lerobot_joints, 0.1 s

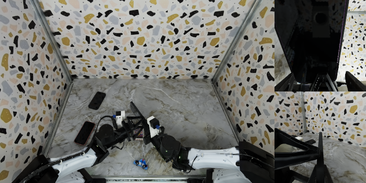R joints 69 79 31 45 38 1, 232 16 233, 86 51 -3, 51 -86 2, 9. L joints -41 65 18 46 18 -90, 228 32 226, 51 -86 0, 1 0 100, 84. Camera -138 62 889, 65 -1 -76, 0 -100 1
{"right_j1.pos": 69.5, "right_j2.pos": 79.0, "right_j3.pos": 30.9, "right_j4.pos": 44.9, "right_j5.pos": 37.9, "right_j6.pos": 1.1, "right_grip.pos": 9, "left_j1.pos": -41.0, "left_j2.pos": 65.5, "left_j3.pos": 18.2, "left_j4.pos": 46.2, "left_j5.pos": 18.1, "left_j6.pos": -90.4, "left_grip.pos": 91}

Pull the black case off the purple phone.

{"right_j1.pos": 69.5, "right_j2.pos": 79.2, "right_j3.pos": 30.8, "right_j4.pos": 46.1, "right_j5.pos": 38.0, "right_j6.pos": 1.2, "right_grip.pos": 0, "left_j1.pos": -41.0, "left_j2.pos": 65.7, "left_j3.pos": 18.1, "left_j4.pos": 46.1, "left_j5.pos": 18.2, "left_j6.pos": -90.4, "left_grip.pos": 93}
